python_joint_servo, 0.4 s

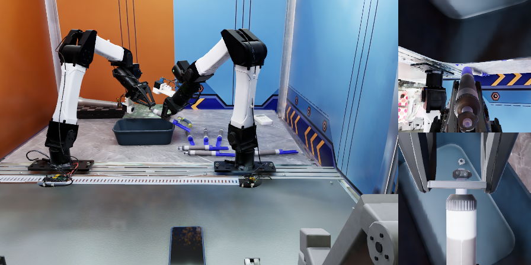R joints 40 86 52 -17 -17 -20, 262 -17 116, 27 61 -74, 92 -40 0, 18. L joints -23 113 92 -73 52 -87, 287 45 157, -33 -71 -63, 92 -40 -3, 24. Camera -976 -165 491, 94 1 -34, 1 -100 0
right.servo_j([0.706, 1.510, 0.906, -0.297, -0.295, -0.355])
right.gripper.move(0.018)
left.servo_j([-0.393, 1.978, 1.606, -1.272, 0.911, -1.521])
left.gripper.move(0.024)

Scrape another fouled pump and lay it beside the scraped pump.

right.servo_j([0.706, 1.510, 0.905, -0.297, -0.295, -0.355])
right.gripper.move(0.000)
left.servo_j([-0.382, 1.988, 1.581, -1.243, 0.909, -1.504])
left.gripper.move(0.000)
